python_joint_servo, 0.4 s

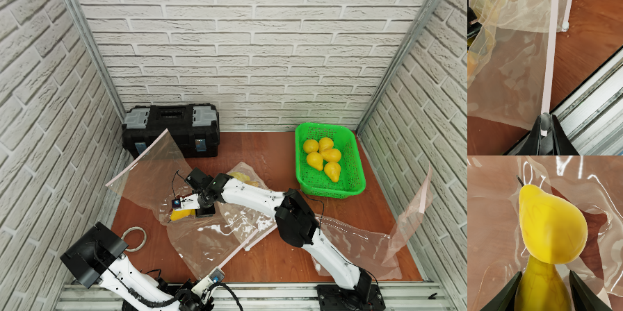R joints 58 144 126 -47 -4 -46, 303 199 36, 15 40 -91, 95 20 25, 58. L joints -124 70 27 -59 -42 -82, 34 154 53, 64 -24 -73, -62 -72 -31, 13. Camera -127 67 883, 63 -1 -78, -1 -100 0
right.servo_j([1.010, 2.520, 2.198, -0.815, -0.075, -0.804])
right.gripper.move(0.058)
left.servo_j([-2.164, 1.224, 0.463, -1.029, -0.741, -1.424])
left.gripper.move(0.013)

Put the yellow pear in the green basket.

right.servo_j([1.010, 2.514, 2.195, -0.808, -0.083, -0.793])
right.gripper.move(0.044)
left.servo_j([-2.164, 1.227, 0.462, -1.038, -0.740, -1.427])
left.gripper.move(0.009)
